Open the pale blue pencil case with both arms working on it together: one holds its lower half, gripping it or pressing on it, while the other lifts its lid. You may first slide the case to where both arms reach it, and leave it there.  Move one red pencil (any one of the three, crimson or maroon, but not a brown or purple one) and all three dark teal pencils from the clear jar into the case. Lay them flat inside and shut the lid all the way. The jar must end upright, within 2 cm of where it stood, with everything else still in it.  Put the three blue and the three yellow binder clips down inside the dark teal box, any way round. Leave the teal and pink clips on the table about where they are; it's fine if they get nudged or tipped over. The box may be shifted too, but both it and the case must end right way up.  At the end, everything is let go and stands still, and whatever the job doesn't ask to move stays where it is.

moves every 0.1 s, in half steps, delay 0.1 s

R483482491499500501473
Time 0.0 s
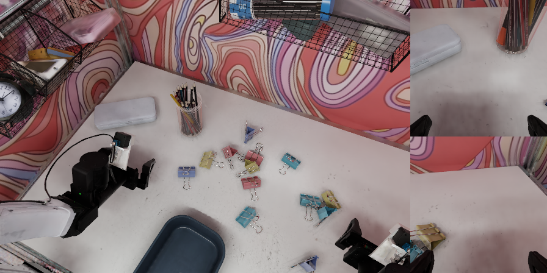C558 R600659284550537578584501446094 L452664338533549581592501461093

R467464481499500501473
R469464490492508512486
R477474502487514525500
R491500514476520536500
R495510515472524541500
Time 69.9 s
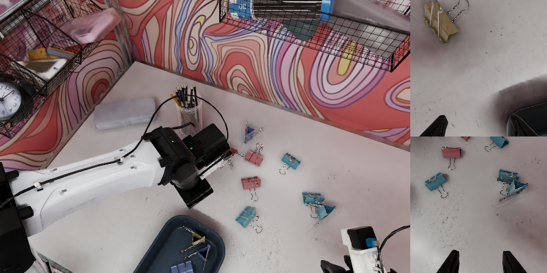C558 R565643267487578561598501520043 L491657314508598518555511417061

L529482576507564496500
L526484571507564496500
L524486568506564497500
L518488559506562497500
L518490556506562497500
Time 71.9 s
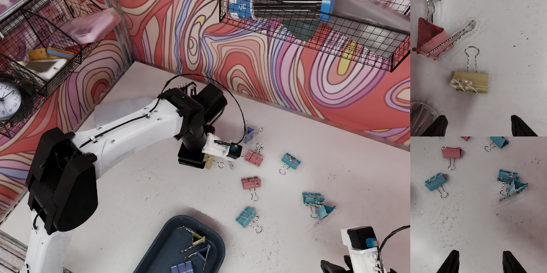C558 R565643267487578561598501520043 L497663337515598509473513405062

L511488515503502492500
L509492510502502493500
L507494505
L504498502
hold
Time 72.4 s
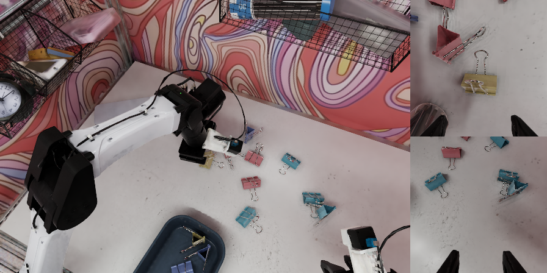C558 R565643267487578561598501520043 L499661339520597510472515405062

hold
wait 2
L500526506501498501505
L502546509501498501505
L501548507
L498554504
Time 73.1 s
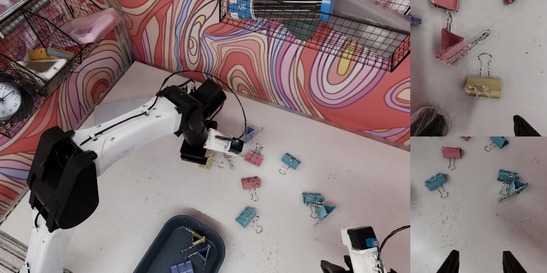C558 R565643267487578561598501520043 L500664340521597511472516405066

L500550503
L500544503
L497534500
L496532498
L497528497
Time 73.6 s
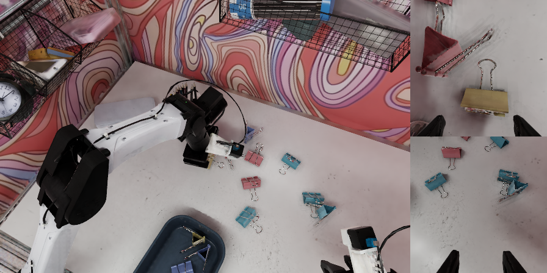C558 R565643267487578561598501520043 L501671341521597511472516405066

L496532496
L495534494
L495534494
L496534493
L496528493
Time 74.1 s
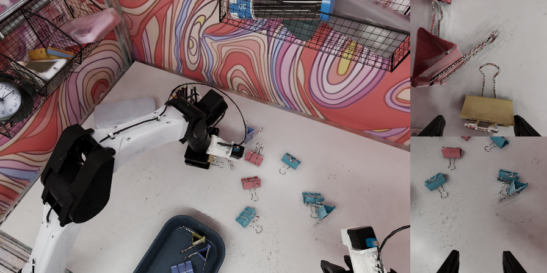C558 R565643267487578561598501520043 L502674342522597511472517405066

L495522491
L493516490
L493514490
L493514490
L492512491
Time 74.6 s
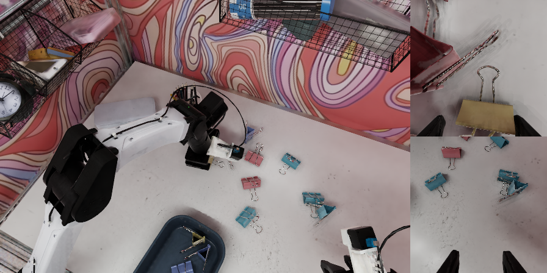C558 R565643267487578561598501520043 L502676342521597511472517405066

L496506496
L496504498
hold
hold
L499498501500498500473
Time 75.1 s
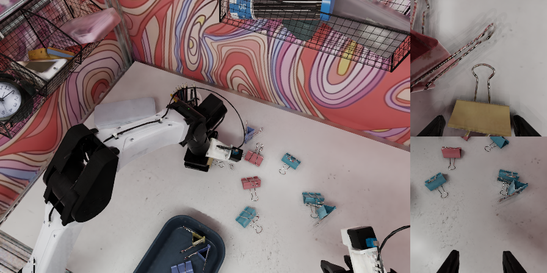C558 R565643267487578561598501520043 L501677342520597510473516405066

L500500500500500500473
L500500500500500500486
L500500500500500500489
L500500500500500500489
L500500500500500500489
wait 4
L500456500
L499412499
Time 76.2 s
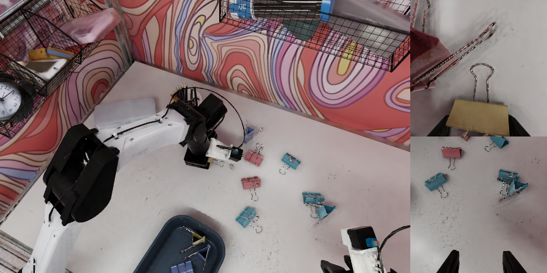C558 R565643267487578561598501520043 L501677342520598510473516405051

L498374489
L495350477
L481376447
L476402422501500499490
L473432411
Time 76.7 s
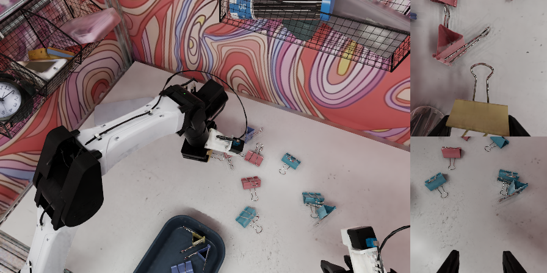C558 R565643267487578561598501520043 L499662338519598510474514405051

L475456410500500500490
L477468415
L481468423504498496490
L484462426507500493490
L485460427507498493490
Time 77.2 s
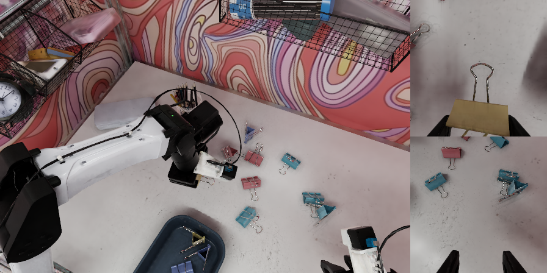C558 R565643267487578561598501520043 L492659319514599505472509404051

L485462427507498493490
L485466427507498493490
L483470424507498493490
L483472424506498495490
L483472424506496495490
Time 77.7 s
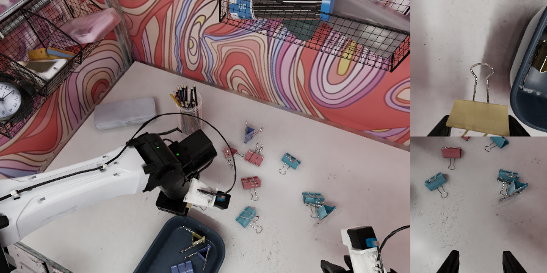C558 R565643267487578561598501520043 L487657302513599506471509405051

L481472425506496495490
L478474425505496493490
L478478425503496494490
L477480424503494494490
L478484428503494497490
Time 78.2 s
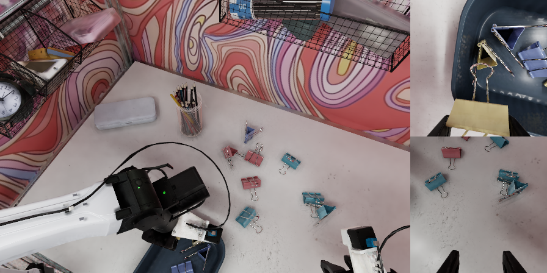C558 R565643267487578561598501520043 L483656285513599507471510405051

L483484448503494497490
L485486460503494497490
L485490465503494497490
L483492464
L486490470
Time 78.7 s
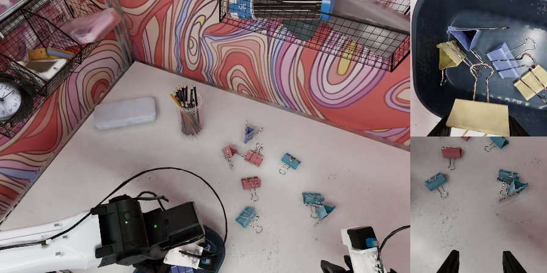C558 R565643267487578561598501520043 L480656274512599507471510405051

L490490477
L491488481
L494488481
L495488483
L494488484
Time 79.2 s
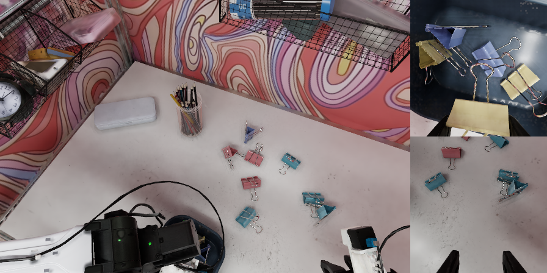C558 R565643267487578561598501520043 L478657269512599507472510405051

L495488486
L498486491
L499486496
L499486499
L499486499
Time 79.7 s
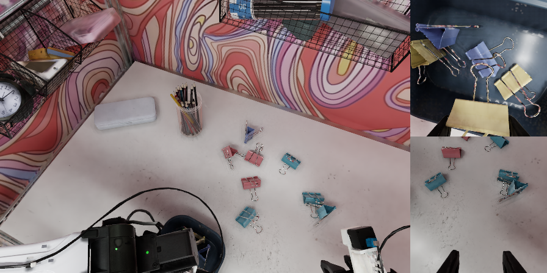C558 R565643267487578561598501520043 L477657267512599507473510404051

L500486500
L500486500
L500488500
L500494500
hold
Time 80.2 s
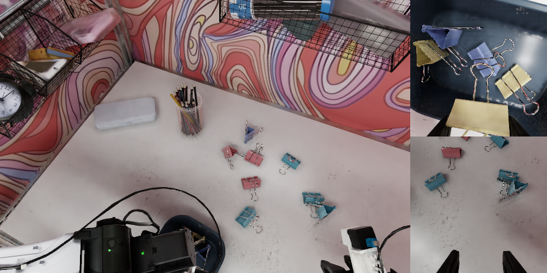C558 R565643267487578561598501520043 L477656267514599509473512404051

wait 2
L498502504499508501490
L498506510499516501490
L499508514499524501490
L501510516499528501490
L502514511497524500490
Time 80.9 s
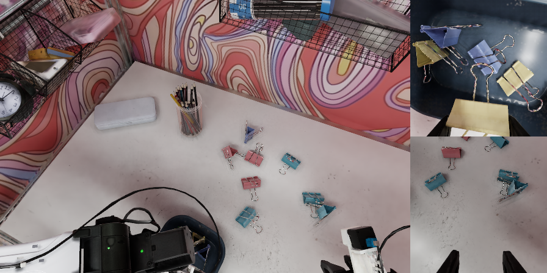C558 R565643267487578561598501520043 L477656268514599509467513407051

L505518506496518498490
L507522502496512498490
L510522502496508498490
L510524502496506498490
L508526503496506498490
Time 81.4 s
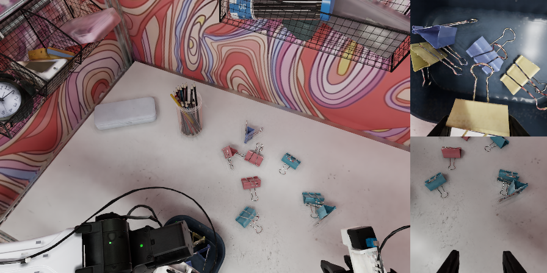C558 R565643267487578561598501520043 L476658269514599508459513410051

L508526503496506498490
L510524505496504498490
L510524505494504497490
L510526505494504497490
L508522503494504497490
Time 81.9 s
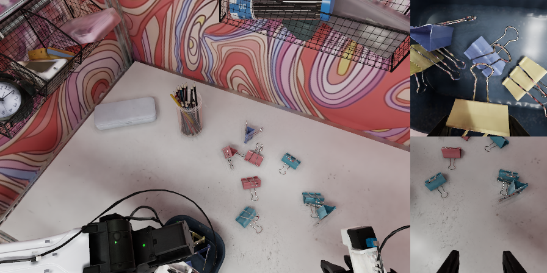C558 R565643267487578561598501520043 L476662270514599508458513410051

L510522502496504498490
L510522499
L508524500
L507526499
L508524500
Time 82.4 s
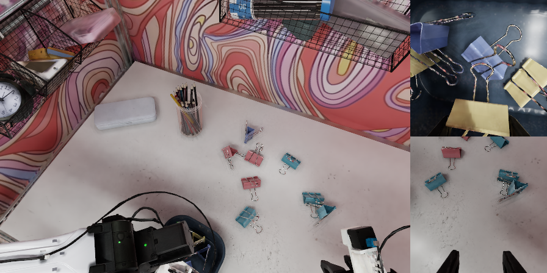C558 R565643267487578561598501520043 L476665270514599507457513411051

L508524500
L508524500
L508526500
L507528499
L507526499
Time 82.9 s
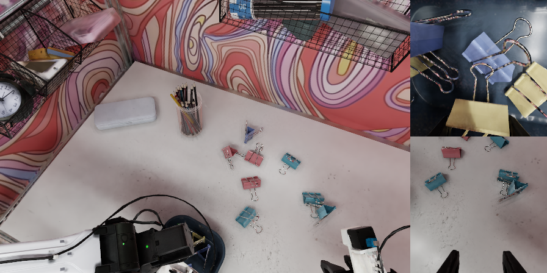C558 R565643267487578561598501520043 L476669270514599507457513411051

L507526499
L508526500
L507528499
L504522499
L504516499
